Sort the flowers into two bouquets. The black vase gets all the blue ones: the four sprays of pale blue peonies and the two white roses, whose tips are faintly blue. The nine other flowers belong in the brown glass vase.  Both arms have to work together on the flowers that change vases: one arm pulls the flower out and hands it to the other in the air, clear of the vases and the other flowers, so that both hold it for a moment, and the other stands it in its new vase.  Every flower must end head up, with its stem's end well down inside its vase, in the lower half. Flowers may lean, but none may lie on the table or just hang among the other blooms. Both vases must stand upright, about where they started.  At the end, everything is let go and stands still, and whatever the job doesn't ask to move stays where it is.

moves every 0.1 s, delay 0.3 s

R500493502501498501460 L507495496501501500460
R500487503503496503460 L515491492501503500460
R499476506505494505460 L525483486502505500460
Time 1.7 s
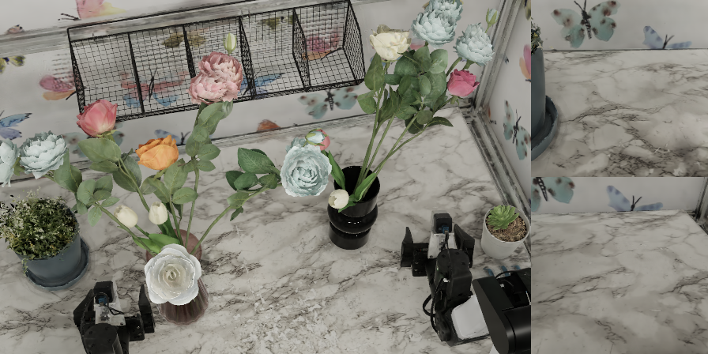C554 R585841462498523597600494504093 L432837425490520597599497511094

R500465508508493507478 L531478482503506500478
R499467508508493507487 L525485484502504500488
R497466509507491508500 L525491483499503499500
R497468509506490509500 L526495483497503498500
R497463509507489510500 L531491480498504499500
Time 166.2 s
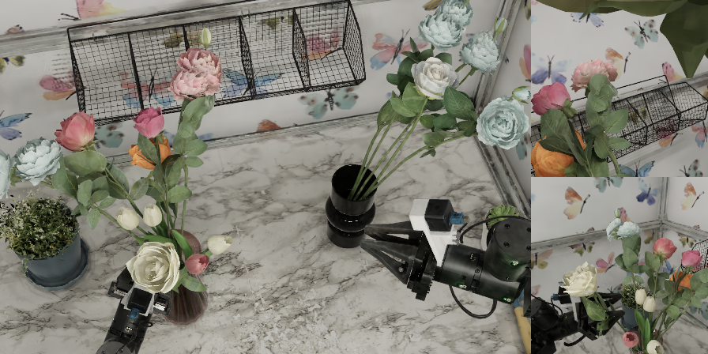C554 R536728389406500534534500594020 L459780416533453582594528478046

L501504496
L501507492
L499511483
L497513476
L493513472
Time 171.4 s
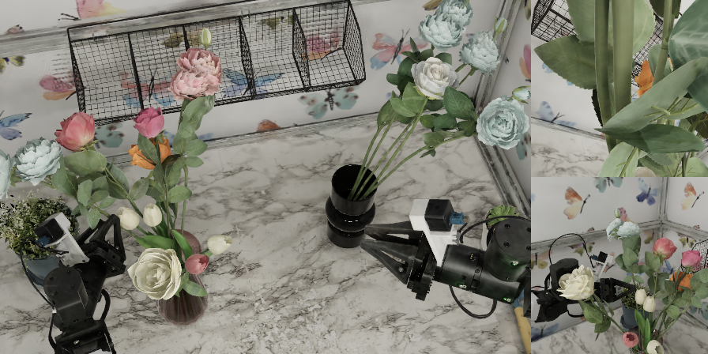C554 R536728389406500534534500594020 L435788434516502599579440489034

L503497511502500503500
L503497510502500503500
L503497507502500503500
L502498504502500502500
L502498503502500502500
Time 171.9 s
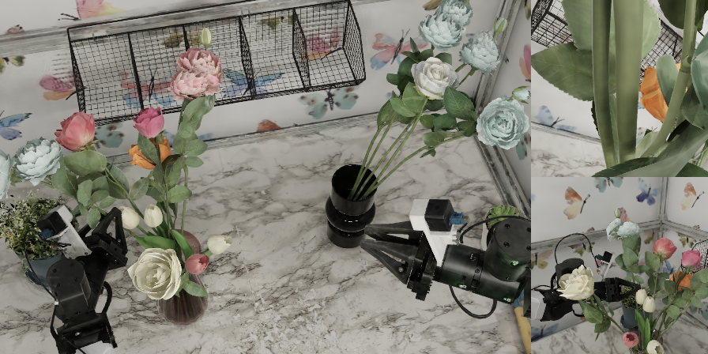C554 R536728389406500534534500594020 L436788437515502599579440489034

L502499503502500502500
L502499503502500502475
L502499502501500502475
L501501501500500502488
L500503501
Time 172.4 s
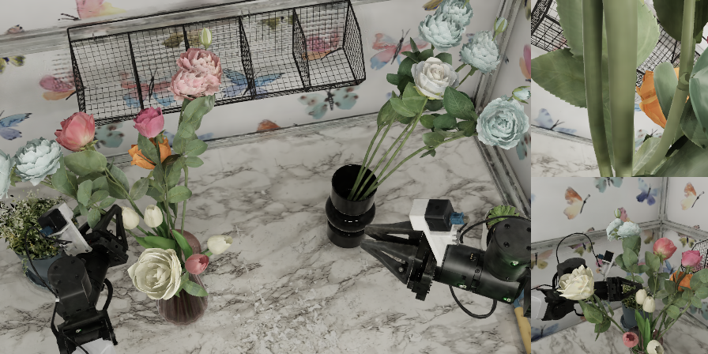C554 R536728389406500534534500594020 L436787438515501599580441488028

L500503501
L501502500
L501502500
hold
hold
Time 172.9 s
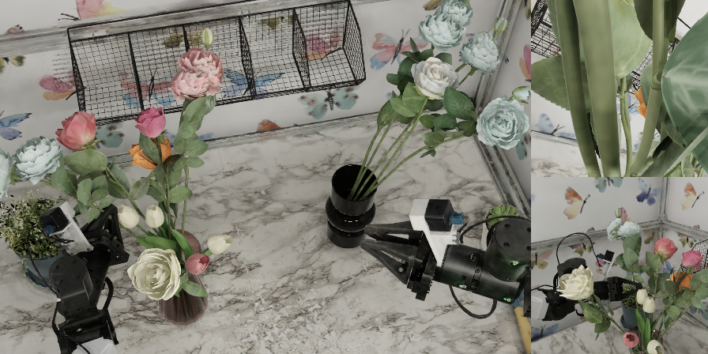C554 R536728389406500534534500594020 L436787439515500599581443488009

hold
hold
hold
hold
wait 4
L500499500501500500495
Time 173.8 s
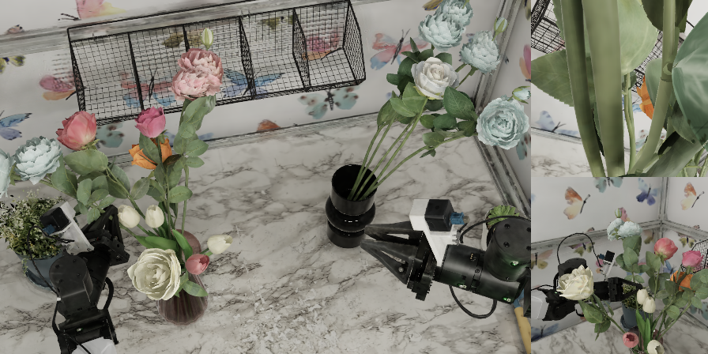C554 R536728389406500534534500594020 L436788439515501599581442488009

L500499500501500500495
L500499500501500500495
hold
hold
hold
hold
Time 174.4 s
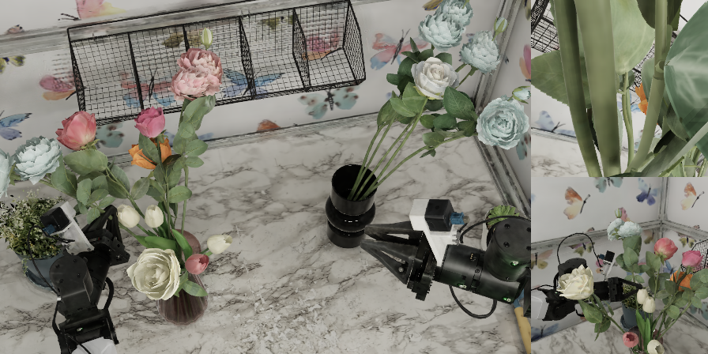C554 R536728389406500534534500594020 L436788439515501599581442488004

R498502507500501501513 L499494500501500500509
R496504515501502502513 L499489500501500501500
R491506526501503503507 L498479499500500503500
R488505532502503505500 L498469499500500504500
R485504534502501506500 L499462498500500506500
R483503534503500507500 L500460496500500507509
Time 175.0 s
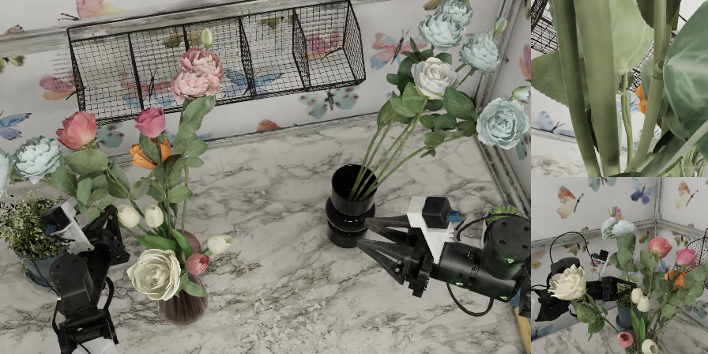C554 R535730392407500538538500593032 L436787439515501599581442488004

R484500528503499507500 L500467495499500507500
R483499528503499507500 L502465493499500507500
R484499531503500507500 L504463493499500508500
R487499530503501507500 L504465493499500507500
R489499528503501507500 L506462493499500507500
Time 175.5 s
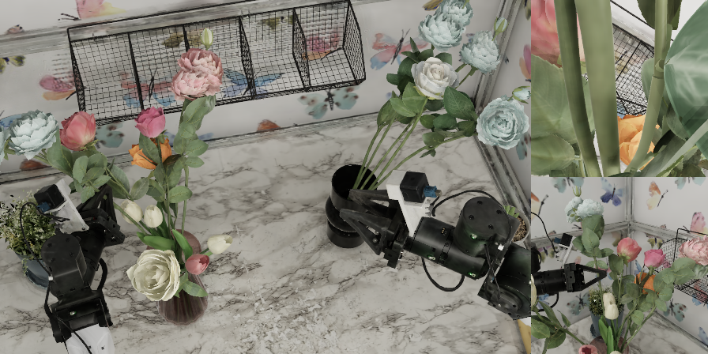C554 R530735408410497544545500590032 L436773440515500599584447487005

R489498527503501507500 L507463494497499507500
R491497524503501506500 L507469496497499506500
R492499522502501505500 L507469497496499506500
R493499519502501504500 L504474499495499505500
R495499515502501504500 L503478500494499504500
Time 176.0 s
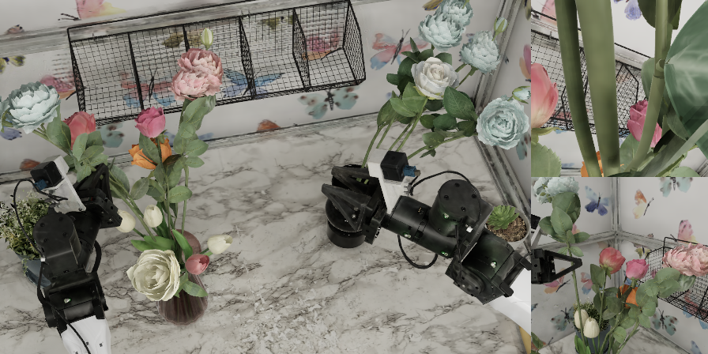C554 R525738420412491548548501588032 L438756439516499599588455485005

R497499510 L503475498495499504500
R498500506 L503472497495499503500
R500499504 L502478498495499502500
R500501504 L501478497495498502500
R499502504 L499479497494498501500
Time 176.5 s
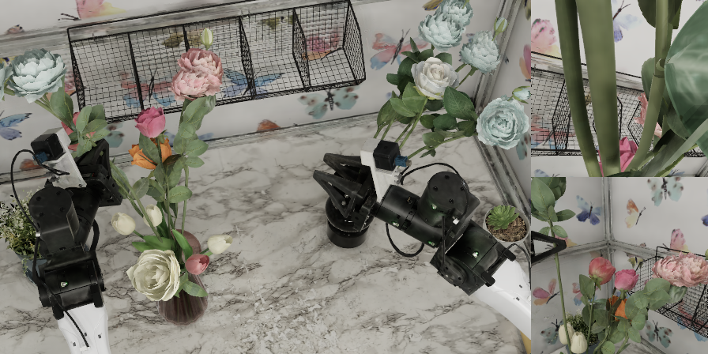C554 R523738426414487549549501587032 L440740439516500599591461485005

R500503505 L500477498495499500500
R499503504 L501478497495500500500
R499503503 L510484497496502500500
R499502501 L519487498496504500500
L531493499497507501500
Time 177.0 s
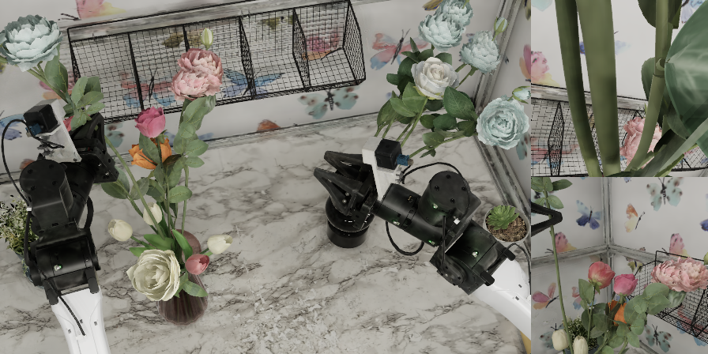C554 R523738426414486549549501587032 L440725438516499599592464485005

L538494499499508501500
L532498499499506501500
L532498500501506502500
L533495500503505502500
L538493501504507502500
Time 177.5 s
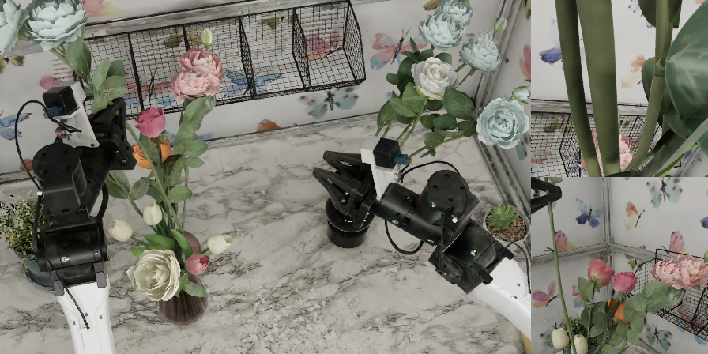C554 R523738427414486549549501587032 L452717438525498597590465475005

L526493501504504502500
L524491501505503502500
L528489501506504502500
L537486500507506502500
L526487499506504502500
